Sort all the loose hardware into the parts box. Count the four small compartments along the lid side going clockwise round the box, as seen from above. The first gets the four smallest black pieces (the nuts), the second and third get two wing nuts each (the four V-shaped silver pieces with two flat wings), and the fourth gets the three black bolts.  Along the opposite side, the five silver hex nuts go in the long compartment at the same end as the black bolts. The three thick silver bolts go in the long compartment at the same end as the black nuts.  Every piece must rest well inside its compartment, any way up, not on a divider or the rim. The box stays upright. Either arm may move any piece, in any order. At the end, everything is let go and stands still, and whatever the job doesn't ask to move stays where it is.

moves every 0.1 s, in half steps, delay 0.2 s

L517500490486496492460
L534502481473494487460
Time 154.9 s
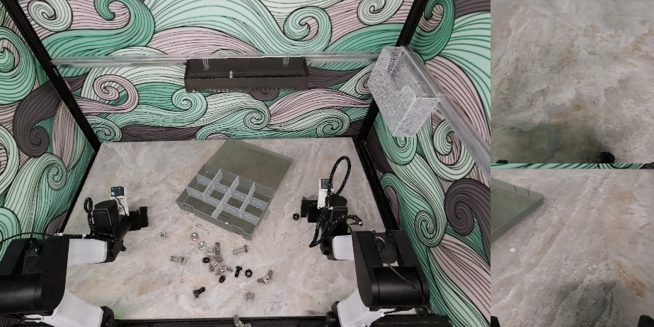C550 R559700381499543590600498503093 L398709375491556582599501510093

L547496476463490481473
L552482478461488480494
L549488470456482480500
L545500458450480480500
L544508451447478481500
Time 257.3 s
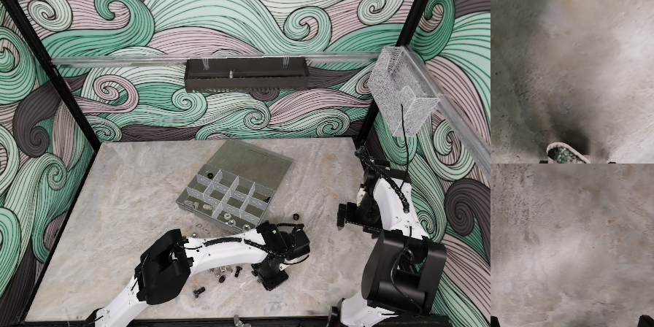C550 R579692345498600501596502473093 L511718320500600501550501414041

L494506498
L494506498499498502460
L494506498499498502460
L494506498499498502481
L494506498499498502483
L494470498499500502483
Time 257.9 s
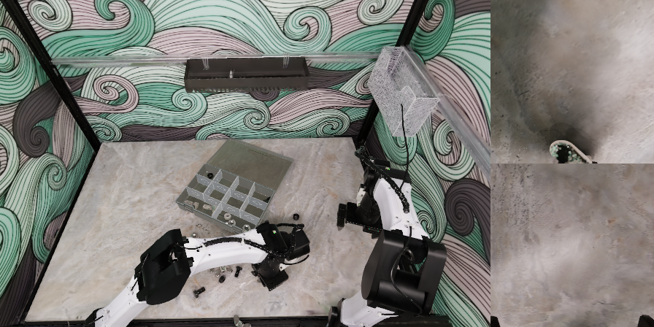C550 R579692345498600501596502473093 L511718320500600501550501414017

L494434498499500502483
L494394498
L502358501
L502384501
L489430495
L478472491497500507490
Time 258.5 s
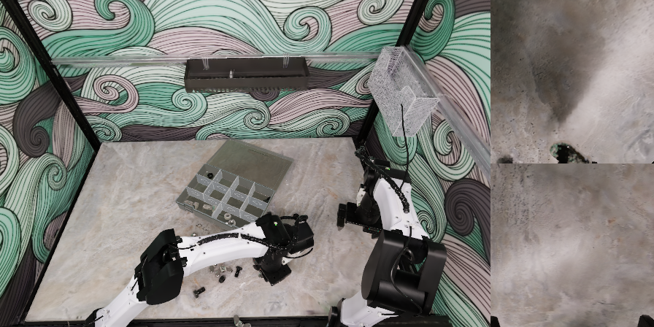C550 R579692345498600501596502473093 L512706321501600501551501414017

L483480493
L493480497
L496480498
L502480501
L504482502
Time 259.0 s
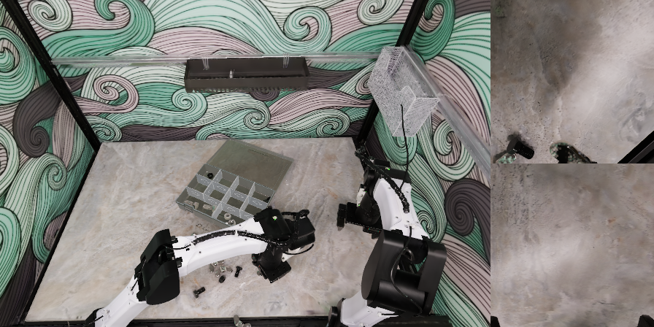C550 R579692345498600501596502473093 L510702320497600500551501414017

L506484502
L504488502
L504490502
L504492502
L502494501
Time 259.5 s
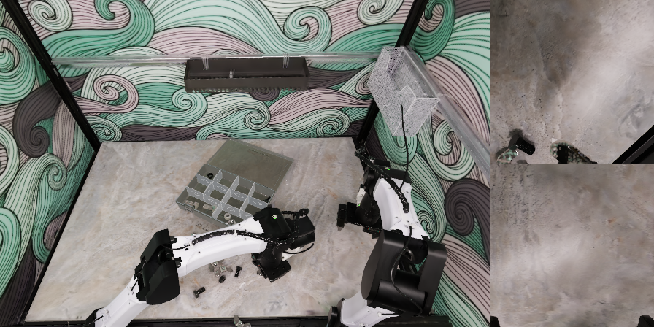C550 R579692345498600501596502473093 L510700320498600500551501414017

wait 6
L495494528507494494490
L490492556513490490490
L486490578516486487490
L484494599519482486490
L484498608521480485490
L486502604523482486490
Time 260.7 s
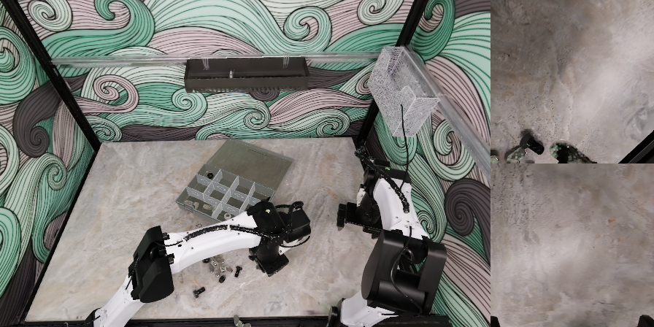C550 R579692345498600501596502473093 L509698325502600503554501416017

L489502601523484486490
L491498602524484484490
L492496605523484481490
L490496606523484481490
L489494608523486481490
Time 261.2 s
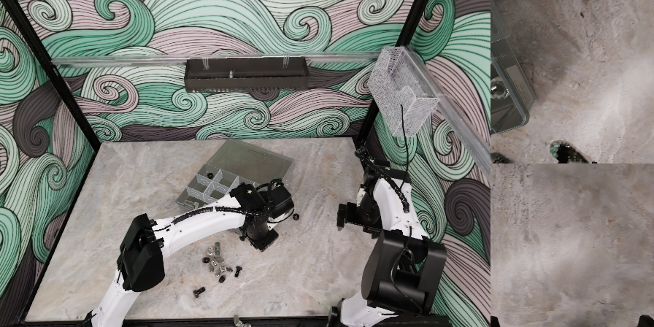C550 R579692345498600501596502473093 L505697342510599514565504424017

L491492607525486480490
L491492607525486480490
L491490607523486479490
L493488607524484477490
L492488609524484477490
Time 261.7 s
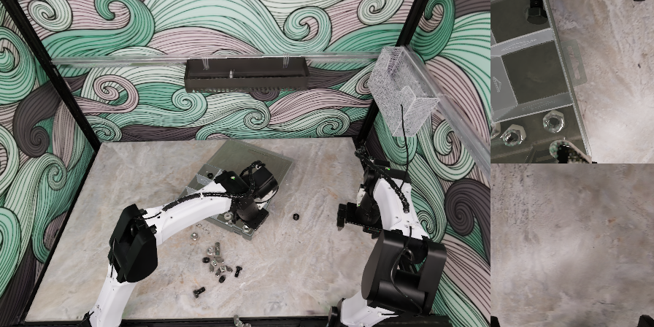C550 R579692345498600501596502473093 L501696359518595524573503432017

L493490607524486477490
L495488608522486477490
L495490608523486475490
L495494608521486476490
L498502607521488476490
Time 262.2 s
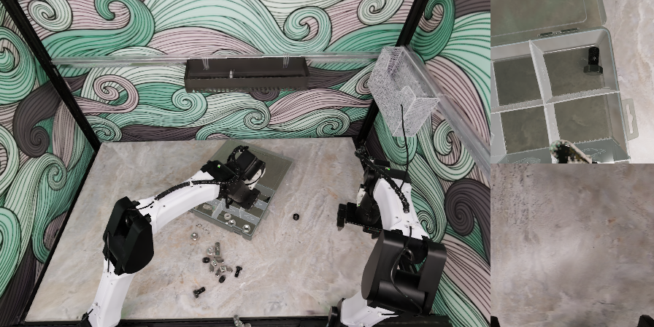C550 R579692345498600501596502473093 L498694377526590536581501441017

L500508606519488475490
L505518599518490477490
L506530593515490478490
L510542577511492483490
L510552565510494485490
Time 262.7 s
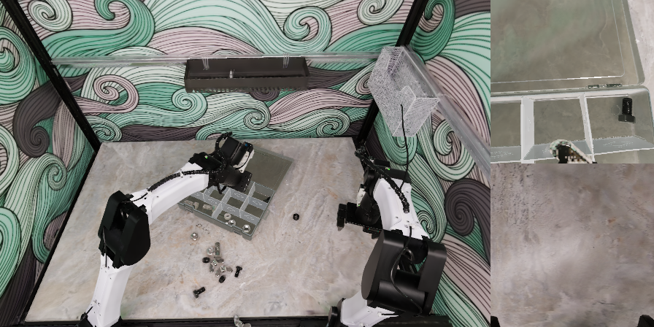C550 R579692345498600501596502473093 L494691392532582547586496449017

L512564546506496491490
L512570535502498494490
L507576525498498499490
L504574521
L501570520497498501490
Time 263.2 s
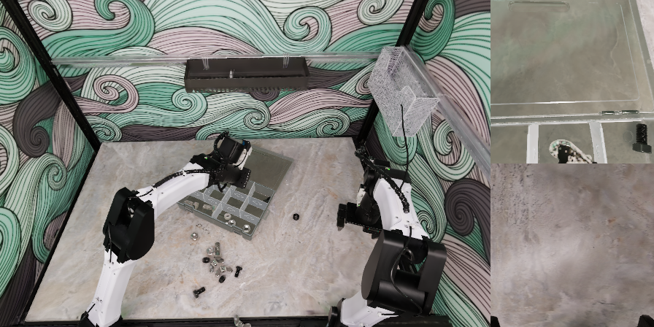C550 R579692345498600501596502473093 L494696399535580550587493450017

L501564520
L501562520497498501490
L501562520
L501562520
L501558520498498499490
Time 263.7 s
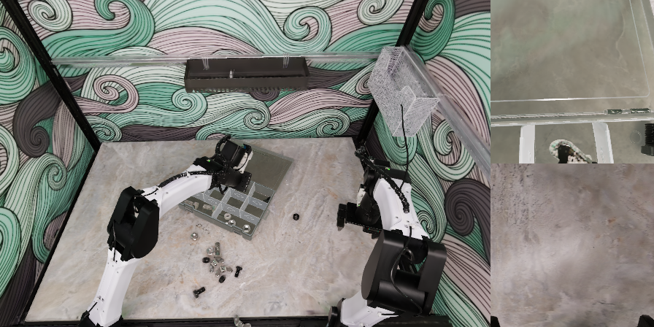C550 R579692345498600501596502473093 L495702399534581547587493450017

L501550520
L501546520
L500542522
L500540522
L500540522
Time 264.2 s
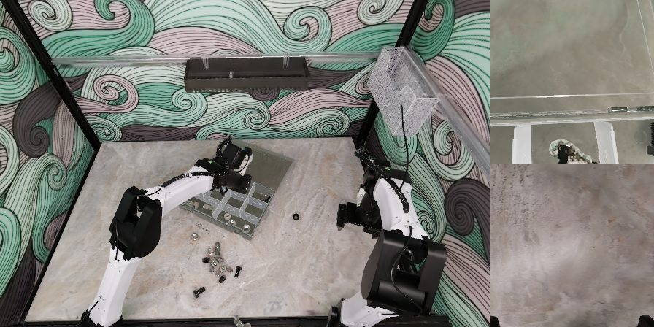C550 R579692345498600501596502473093 L495704398533582546586493450017

L499536519
L499520513503498499514
L501504507503498499506
L504496502503500499505
hold
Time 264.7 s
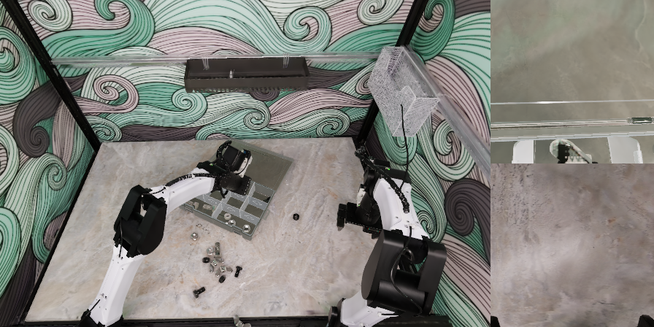C550 R579692345498600501596502473093 L494710401533582546587492452022

hold
L500502496
L500502496
L500502496
L500502496
L500502496
L500502496
L497500497
L497500497
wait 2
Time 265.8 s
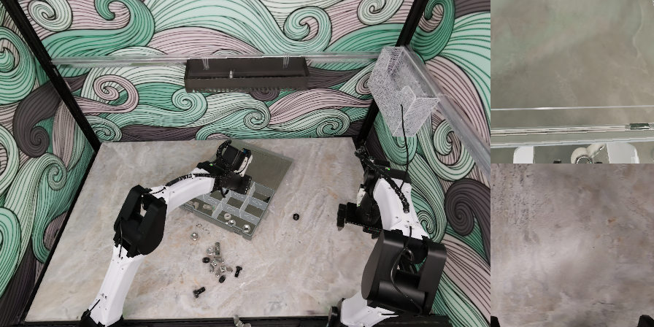C550 R579692345498600501596502473093 L494709401534582547587492452024

hold
hold
hold
L501460503505502498500
L503422503510502496500
L493404495513514505526
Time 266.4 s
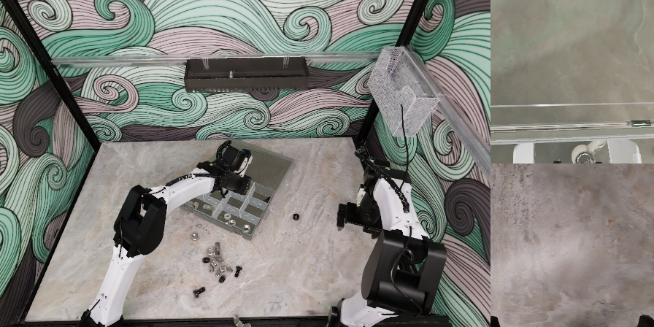C550 R579692345498600501596502473093 L494710401533582546587492452024

L487386488514526514526
L474388474515536521514
L457410461513540527500
L442442446509544532500
L434472439505544535500
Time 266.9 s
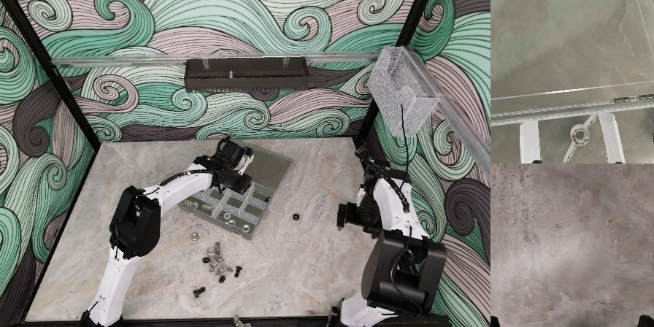C550 R579692345498600501596502473093 L492702397532584543581499442049

L432490438503546536500
L433494441504546534500
L435488443505548530500
L436482446504548528500
L437480447504550528500
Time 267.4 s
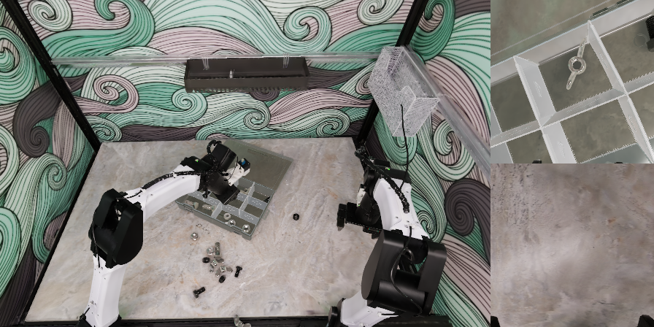C550 R579692345498600501596502473093 L481701385524591534561513422049

L437482447502550527500
L437490442500550526500
L436494440498552527500
L434494439498552525500
L436494440497552524500
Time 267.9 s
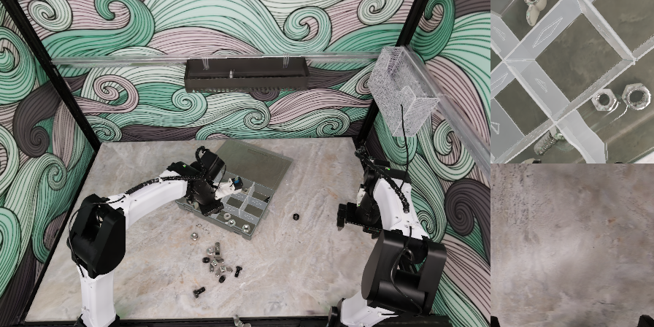C550 R579692345498600501596502473093 L470701375518595526533519408049

L453490457498538516500
L459494464498534514500
L462500467497532514500
L459504464497532514500
L467498474498524510500
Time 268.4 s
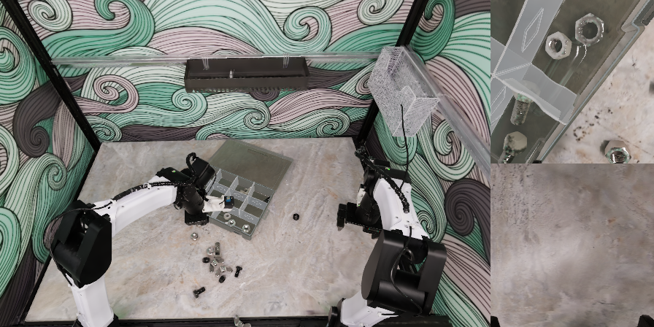C550 R579692345498600501596502473093 L462702366512598518506518402049

L473500481499522508500
L479502487499520508500
L481506488499518508500
L483508489497516507500
L485510490498514506500
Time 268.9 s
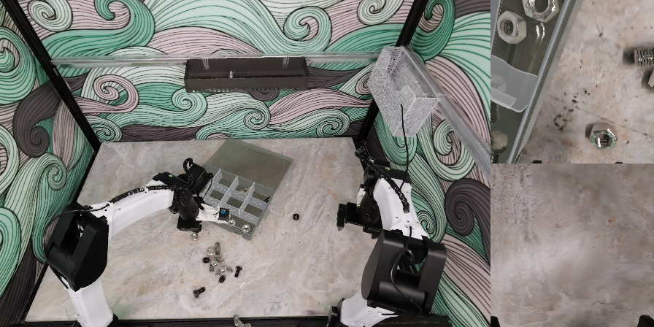C550 R579692345498600501596502473093 L458705361509599514491515402049

L484510491498514506500
L484512491497512507500
L487510495498510506500
L490506498498508504500
L490506498
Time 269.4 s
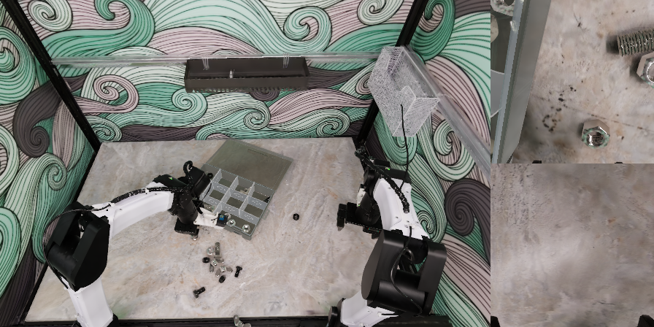C550 R579692345498600501596502473093 L457707360507599512483513402049

L492504499
L492504499
L492504499
L493504497
L494504498
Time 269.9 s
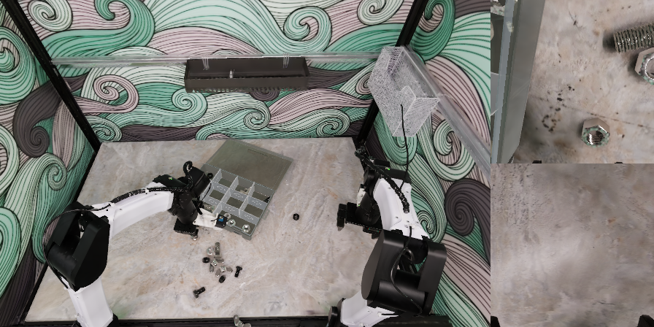C550 R579692345498600501596502473093 L456707360507599512480513403049

L497502497
L497502497
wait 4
L498508499498508504500
L496514498498518506500
L495528496494522509500
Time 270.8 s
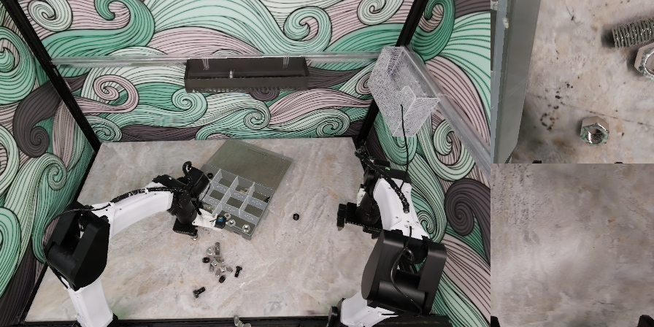C550 R579692345498600501596502473093 L456708360507599512479513403049

L494542493490522509500
L493550491487516510500
L494550489485510509500
L496540490489504506500
L497530492491502505500
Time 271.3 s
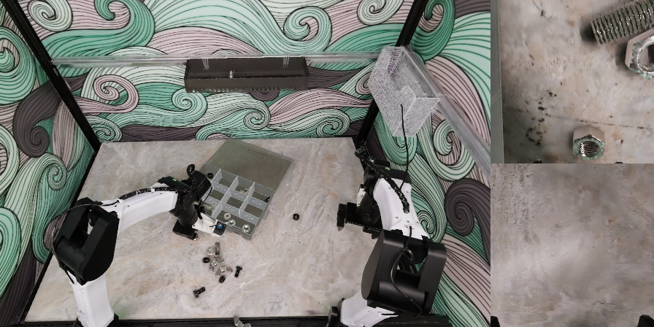C550 R579692345498600501596502473093 L455714359503600506469507405049

L498518495
L501510498
L501508498
L501506498
L501506498
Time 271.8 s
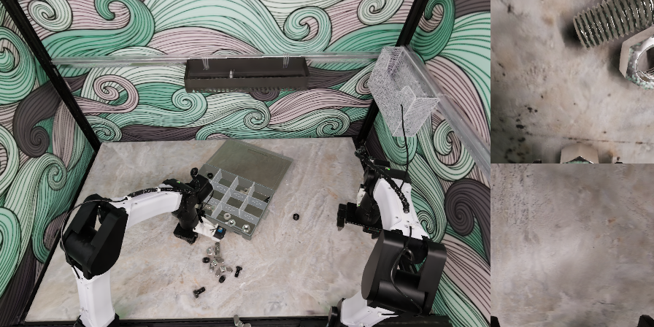C550 R579692345498600501596502473093 L454718358500600502467502405049

L501506498
L500506500498500499460
L500504500500500500460
L502502501500500500470
L502502501500500500478
L502466501500500500478
L500430500500500500478
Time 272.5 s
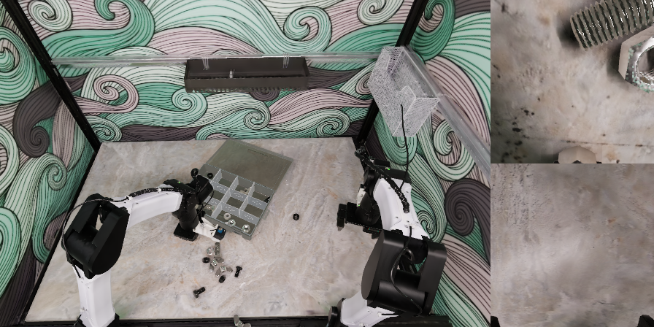C550 R579692345498600501596502473093 L454718357500600501467501406023

L502390501
L505358504
L501380498
L496416490
L490454481
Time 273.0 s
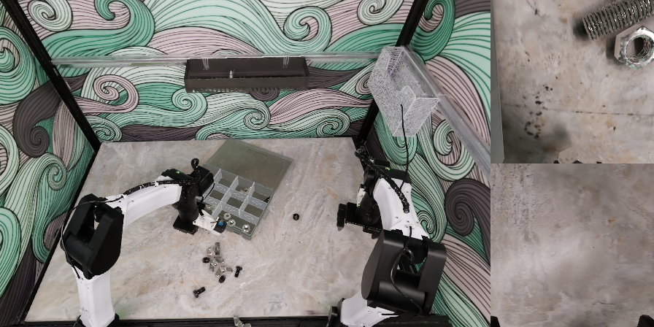C550 R579692345498600501596502473093 L455708359499600501467501406023

L493470486
L498470495
L501470498
L502470501504500495490
L505474504506500496490
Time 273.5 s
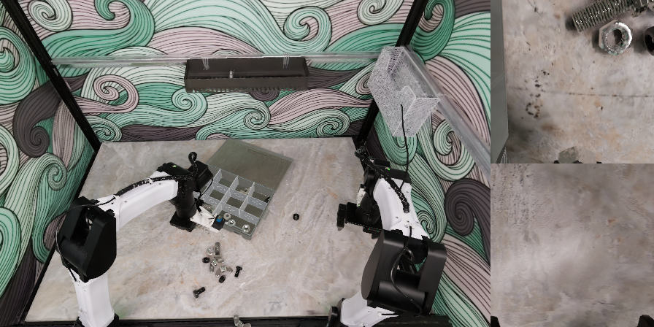C550 R579692345498600501596502473093 L454703357498600499467498406023

L505482504
L504494502
hold
hold
hold
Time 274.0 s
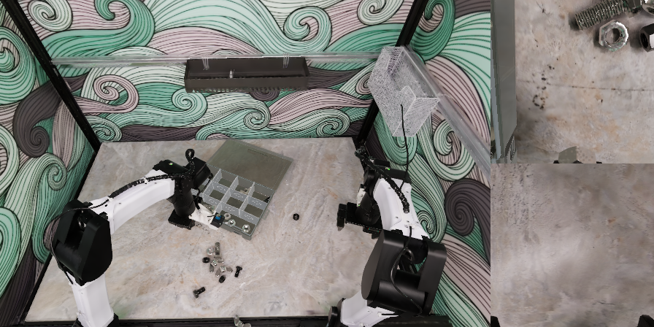C550 R579692345498600501596502473093 L454699358500600501467501406023

L518500503501484498490
L536498508502468496490
L551496512502454494490
L560502511500448496490
L560514507495444496490
L556520505493442497490
L554518505493440497490
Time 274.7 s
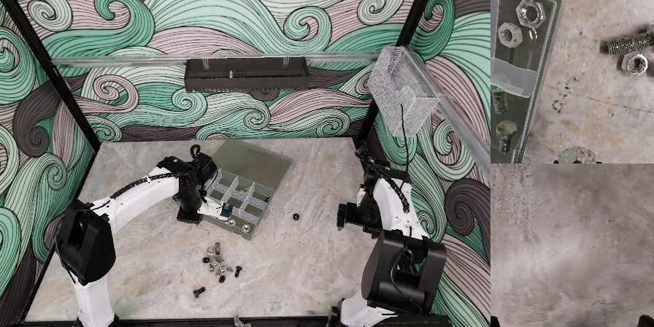C550 R579692345498600501596502473093 L461695360503600507486507401023

L558516506493440495490
L558514506493440495490
L558516506493440495490
L557518508493440495490
L558518506494440493490
